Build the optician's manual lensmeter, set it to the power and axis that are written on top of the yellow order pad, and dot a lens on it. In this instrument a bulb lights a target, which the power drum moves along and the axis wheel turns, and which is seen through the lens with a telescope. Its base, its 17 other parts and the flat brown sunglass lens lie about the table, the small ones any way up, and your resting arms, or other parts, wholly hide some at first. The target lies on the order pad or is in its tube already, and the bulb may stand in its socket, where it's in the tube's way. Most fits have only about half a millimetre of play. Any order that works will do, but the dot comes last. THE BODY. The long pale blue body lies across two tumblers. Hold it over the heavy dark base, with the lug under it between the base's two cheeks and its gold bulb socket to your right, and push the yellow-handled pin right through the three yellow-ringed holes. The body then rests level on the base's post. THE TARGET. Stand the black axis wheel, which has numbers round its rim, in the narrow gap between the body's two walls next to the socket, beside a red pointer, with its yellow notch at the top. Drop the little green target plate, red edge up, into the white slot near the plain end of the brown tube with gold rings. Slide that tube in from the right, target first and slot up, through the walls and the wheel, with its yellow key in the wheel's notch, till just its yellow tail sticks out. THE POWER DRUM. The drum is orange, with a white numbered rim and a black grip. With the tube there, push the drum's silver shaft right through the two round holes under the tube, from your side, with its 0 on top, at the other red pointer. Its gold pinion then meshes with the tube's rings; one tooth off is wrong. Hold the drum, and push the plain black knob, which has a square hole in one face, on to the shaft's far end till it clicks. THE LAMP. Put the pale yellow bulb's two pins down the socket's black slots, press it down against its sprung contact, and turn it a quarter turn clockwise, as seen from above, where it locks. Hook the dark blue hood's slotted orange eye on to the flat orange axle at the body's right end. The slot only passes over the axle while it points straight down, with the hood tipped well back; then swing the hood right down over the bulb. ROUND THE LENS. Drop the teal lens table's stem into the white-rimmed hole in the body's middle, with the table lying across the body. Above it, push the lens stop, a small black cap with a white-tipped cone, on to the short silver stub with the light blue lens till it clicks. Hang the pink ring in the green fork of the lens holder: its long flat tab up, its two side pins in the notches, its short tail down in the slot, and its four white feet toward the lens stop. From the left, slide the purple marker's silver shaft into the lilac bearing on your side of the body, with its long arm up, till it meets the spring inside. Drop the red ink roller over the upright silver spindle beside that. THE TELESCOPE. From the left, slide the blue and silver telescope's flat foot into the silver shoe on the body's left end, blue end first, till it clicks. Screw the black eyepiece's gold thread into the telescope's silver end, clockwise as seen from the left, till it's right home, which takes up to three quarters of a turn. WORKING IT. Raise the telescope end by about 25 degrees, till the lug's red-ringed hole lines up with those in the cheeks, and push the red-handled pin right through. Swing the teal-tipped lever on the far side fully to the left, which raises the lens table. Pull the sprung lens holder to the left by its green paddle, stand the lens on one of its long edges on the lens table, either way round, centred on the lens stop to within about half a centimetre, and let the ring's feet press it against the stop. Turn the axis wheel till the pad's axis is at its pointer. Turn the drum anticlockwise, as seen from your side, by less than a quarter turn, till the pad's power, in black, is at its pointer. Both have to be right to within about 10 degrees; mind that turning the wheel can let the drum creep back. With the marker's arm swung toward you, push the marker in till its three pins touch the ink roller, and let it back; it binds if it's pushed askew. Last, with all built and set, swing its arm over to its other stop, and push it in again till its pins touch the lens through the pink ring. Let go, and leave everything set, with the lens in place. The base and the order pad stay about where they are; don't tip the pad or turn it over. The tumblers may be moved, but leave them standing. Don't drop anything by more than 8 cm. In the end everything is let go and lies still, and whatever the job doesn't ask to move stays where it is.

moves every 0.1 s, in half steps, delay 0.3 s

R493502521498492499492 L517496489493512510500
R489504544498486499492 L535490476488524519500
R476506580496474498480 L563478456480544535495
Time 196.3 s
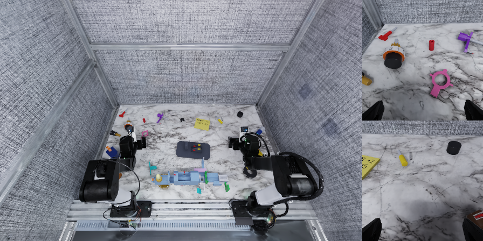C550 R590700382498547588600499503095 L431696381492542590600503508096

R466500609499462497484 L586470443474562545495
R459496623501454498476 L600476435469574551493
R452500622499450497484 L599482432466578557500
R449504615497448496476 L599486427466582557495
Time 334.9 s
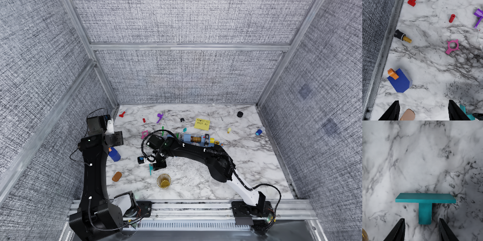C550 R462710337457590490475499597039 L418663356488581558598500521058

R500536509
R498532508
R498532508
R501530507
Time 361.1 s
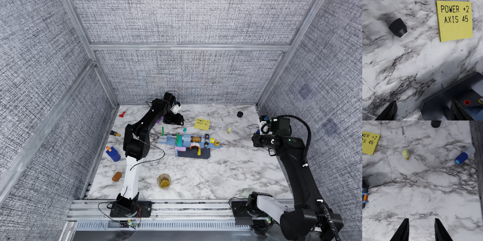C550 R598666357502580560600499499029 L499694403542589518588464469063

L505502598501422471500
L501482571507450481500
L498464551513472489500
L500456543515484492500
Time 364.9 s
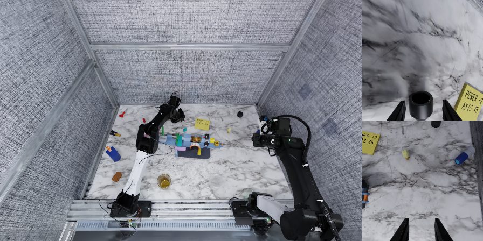C550 R598666357502580560600499499029 L504712429538584539583450525044

hold
hold
hold
L497494501
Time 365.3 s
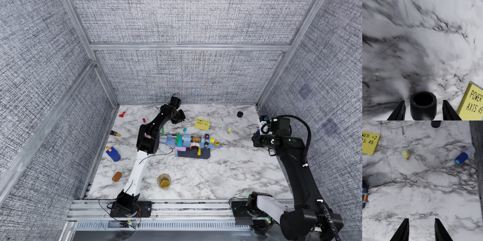C550 R598666357502580560600499499029 L504714429538585538584451525044

L498496499
L497494501
L497496501
L498496499
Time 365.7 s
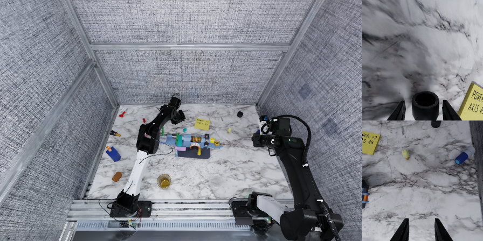C550 R598666357502580560600499499029 L504714428538585537584452525044

L498496499
L499498502500500500488
L501498503498500499488
L501498503498500499477
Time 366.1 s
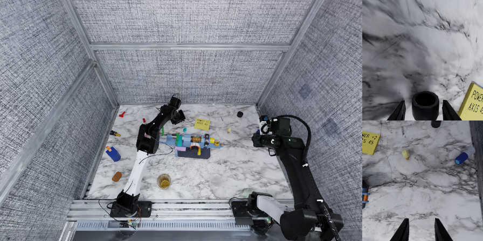C550 R598666357502580560600499499029 L504714428538585538584451525044

L501496503500500500483
L502498505501500498486
L503498506501500498486
L503498506501500498486
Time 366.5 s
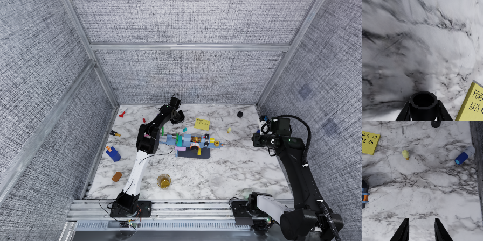C550 R598666357502580560600499499029 L504714428537585537584452526030

L502482505
L503470504
L500458500
L500448496
L499470493
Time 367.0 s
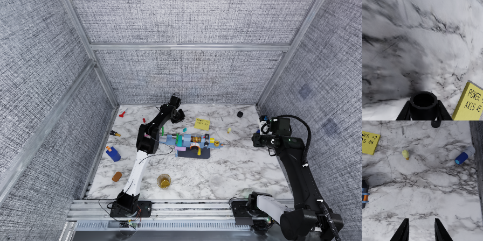C550 R598666357502580560600499499030 L504711429538584538584451525030

L498502487492500503490
L495530484488500505490
L496538487489500503490
L496534491492500503490
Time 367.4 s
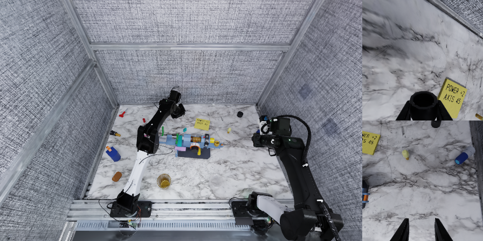C550 R598666357502580560600499499030 L505700430539582542583449523030

L498528495492500503490
L497526496495500502490
L499516497
hold
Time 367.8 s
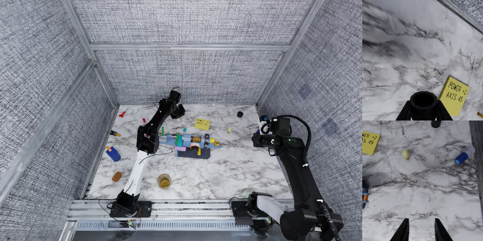C550 R598666357502580560600499499030 L504701429538584539583450524030

L503488504
L503482506
L502482505
L502484505
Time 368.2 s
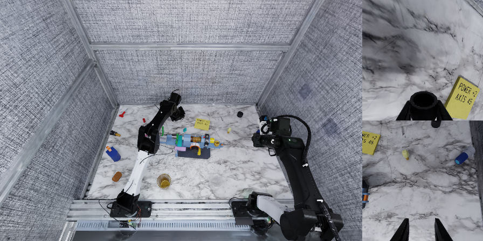C550 R598666357502580560600499499030 L504706428537586536584453526030

L503484504
L503484504
L502486501
L501482503
L501482503
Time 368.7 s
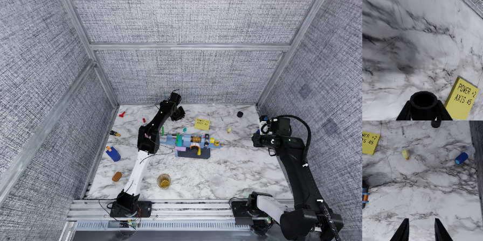C550 R598666357502580560600499499030 L504706428537585536584452526030

L500472487504514505490
L498462470507528513490
L497450442509550525490
L494446416509566534490
L495450401510580541490
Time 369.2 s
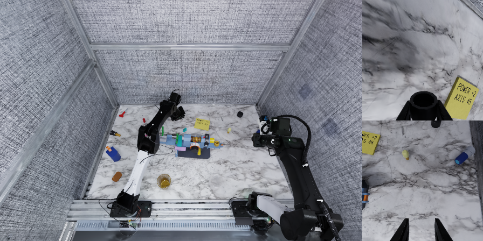C550 R598666357502580560600499499030 L504705428537585537585453523030

L494458395508586545490
L489466395508590545490
L485472395505592546490
L480474391504594545490
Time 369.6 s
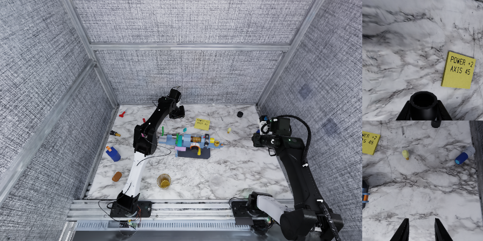C550 R598666357502580560600499499030 L504692418537587533593464493030

L480472391502594544490
L480468391501592541490
L481468393500592538490
L479470397499592536490
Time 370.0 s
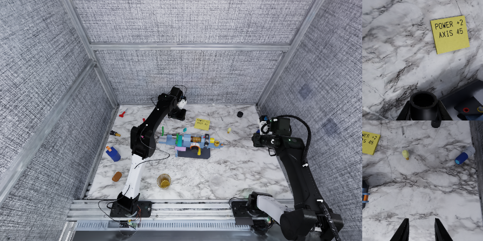C550 R598666357502580560600499499030 L504683405533591525585483451030

L479470399499594533490
L479480399498592530490
L480488399497590528490
L479502406495584527490
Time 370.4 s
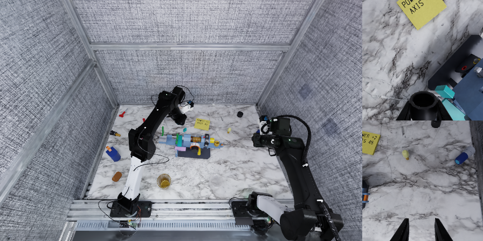C550 R598666357502580560600499499030 L503676391527595515557497418030

L480516413493578526490
L482534432491562522490
L484546449491548518490
L486546466491530513490
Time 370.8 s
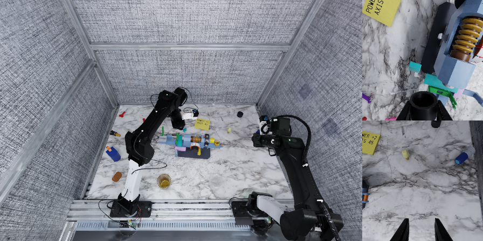C550 R598666357502580560600499499030 L502671378522597508517504402030

L491540482494518511490
L496534491496510507490
L497532492495506504490
L497532492495504506490
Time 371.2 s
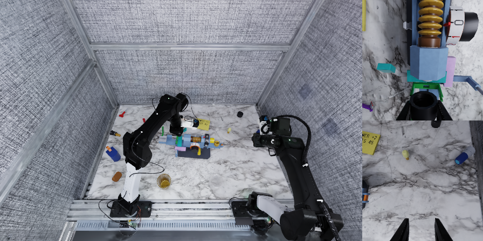C550 R598666357502580560600499499030 L500675371517599501494502400030

L497530492495502506490
L497532492493502505490
L497534489493500505490
L497534489493500505490
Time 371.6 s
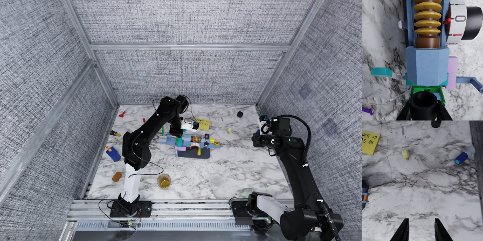C550 R598666357502580560600499499030 L500678371516599502491504400030

L497532489493500505490
L497526489493500505490
L497520489493500505490
L495516488493500505490
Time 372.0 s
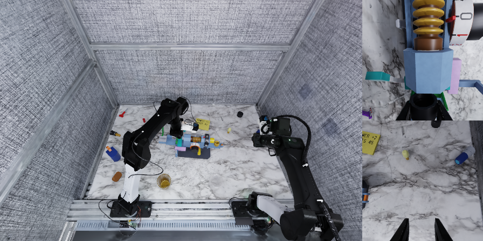C550 R598666357502580560600499499030 L500681371516599502491503400030

L495516488493500505490
L494516486493500505490
L494516486492500507490
L496514487493500505490
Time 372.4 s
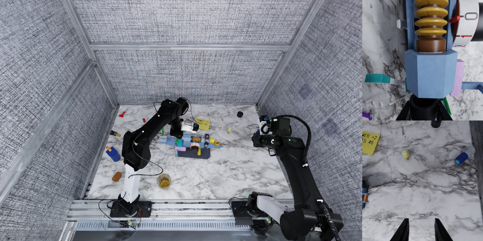C550 R598666357502580560600499499030 L501682372517599503491504400030

L496510491493500505490
L495510493494500503490
L494510495495500504490
L496508498
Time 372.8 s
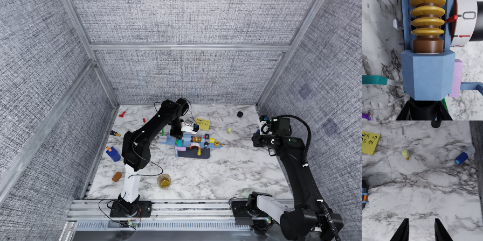C550 R598666357502580560600499499030 L501683371516599502491503400030

L498508499
L500508500
L502508501
L502508501
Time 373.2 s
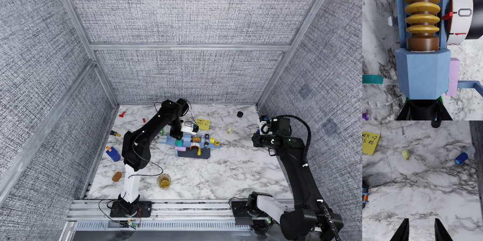C550 R598666357502580560600499499030 L500683370515599500491502400030

L502508501
L502506501
L502504501
hold
hold
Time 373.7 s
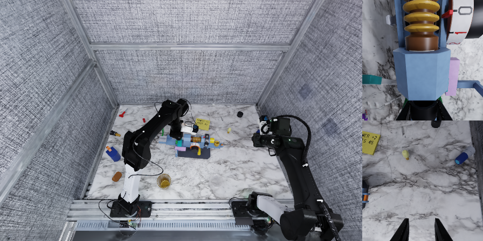C550 R598666357502580560600499499030 L500683370514599500491501400030

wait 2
L504500502
L506500501
L509500500
L511500501
L509500505500498496490
L506500505501498494490
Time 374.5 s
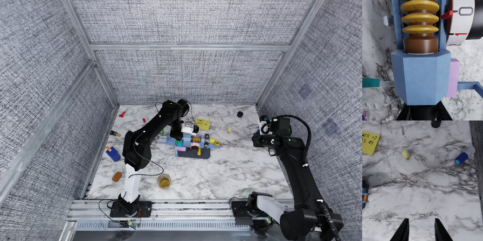C550 R598666357502580560600499499030 L500684370514599499490500400030

L508500506501496489490
L508500506500498487490
L513498505499498481490
L519494503500500478490
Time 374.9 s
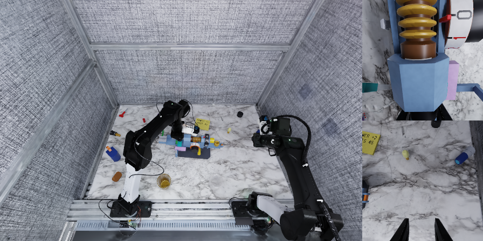C550 R598666357502580560600499499030 L501685369513599499490500401030

L517490502501500480490
L517486502502500483490
L514484503503500486490
L514484503505500487490
